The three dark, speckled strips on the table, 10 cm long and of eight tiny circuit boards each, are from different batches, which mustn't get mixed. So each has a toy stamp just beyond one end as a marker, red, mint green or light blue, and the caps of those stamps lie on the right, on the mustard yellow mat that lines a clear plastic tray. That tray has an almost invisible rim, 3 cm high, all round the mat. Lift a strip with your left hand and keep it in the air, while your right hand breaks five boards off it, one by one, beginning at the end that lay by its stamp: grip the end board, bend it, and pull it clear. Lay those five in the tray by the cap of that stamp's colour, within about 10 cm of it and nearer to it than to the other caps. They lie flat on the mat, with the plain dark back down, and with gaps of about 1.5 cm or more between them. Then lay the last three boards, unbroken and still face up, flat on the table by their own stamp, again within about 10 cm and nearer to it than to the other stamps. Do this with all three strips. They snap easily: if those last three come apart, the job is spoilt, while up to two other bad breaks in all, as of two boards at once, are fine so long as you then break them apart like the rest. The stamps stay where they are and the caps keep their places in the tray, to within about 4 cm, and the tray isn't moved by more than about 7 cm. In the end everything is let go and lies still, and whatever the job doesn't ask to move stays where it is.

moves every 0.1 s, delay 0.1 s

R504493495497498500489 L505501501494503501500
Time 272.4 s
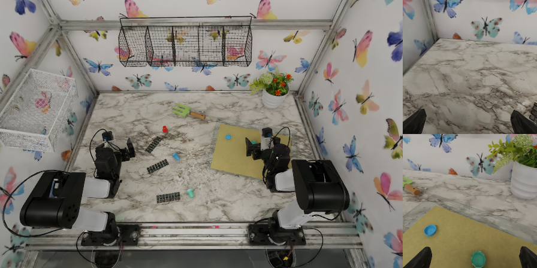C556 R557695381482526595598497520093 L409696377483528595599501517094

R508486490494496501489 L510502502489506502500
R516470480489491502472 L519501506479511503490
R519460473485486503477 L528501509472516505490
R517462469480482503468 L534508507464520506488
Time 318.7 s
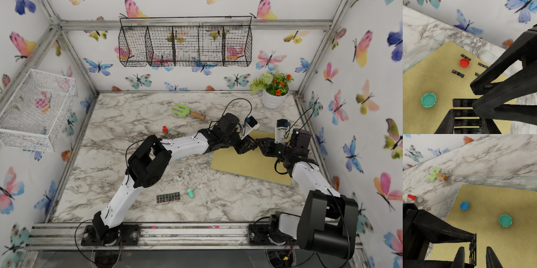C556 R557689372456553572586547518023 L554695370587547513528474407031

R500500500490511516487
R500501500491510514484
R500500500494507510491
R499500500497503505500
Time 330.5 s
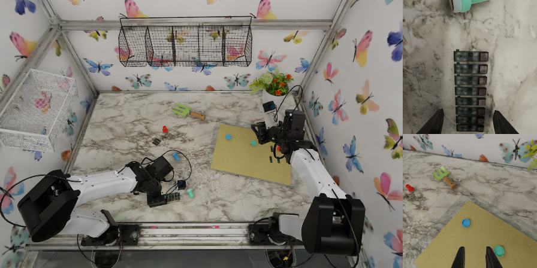C556 R550673379458553574590514542022 L458719322518598504515502401055

L498505499498499502500
L497506499498499502500
L498505499
L499502500499499501500
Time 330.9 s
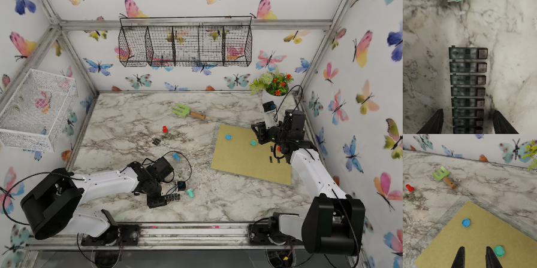C556 R550673379458553574590513542022 L457720321516599503515500401055

L499502500
L499502500
L499502500
L499502500
L499502500
L499502500
L499502500
L499502500
L499502500
L499502500499499501465
L499502500499499501465
L498502499498499501481
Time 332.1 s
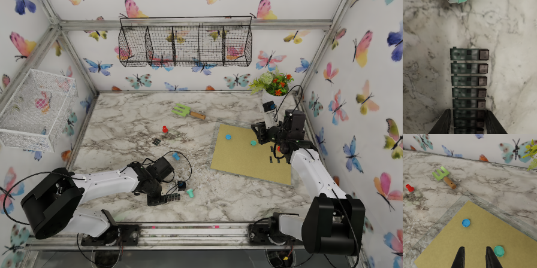C556 R550673379458553574590514542022 L457720322516599503515501401035

L498502498498499501490
L498502498498500501490
L499502498498500501490
L499490499498499500490
L499478500498499498490
L502453503499498494490
L505430508500498490490
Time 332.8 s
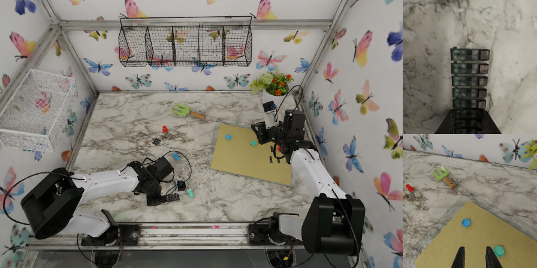C556 R550673379458553574590514542022 L456719321515599501516499401031

L519419519501497484490
L527423524499497482490
L539447531496497480490
L550467537495497479490
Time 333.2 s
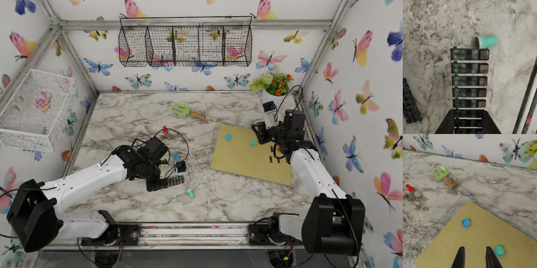C556 R550673379458553574590514542022 L464696330532594507522500402031

L559482544496497477490
L568484552499496474490
L574478560502495471490
L577473565504494469490
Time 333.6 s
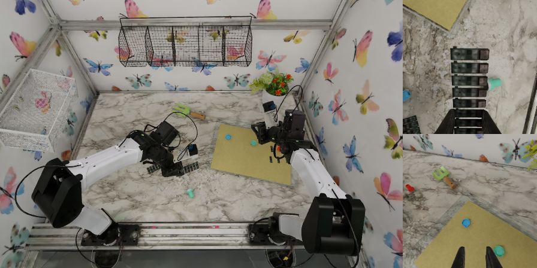C556 R550673379458553574590514542022 L480695342547588501524488404031

L578471566504494468490
L577471566504493468490
L576470566504493468490
L575469566505493468490
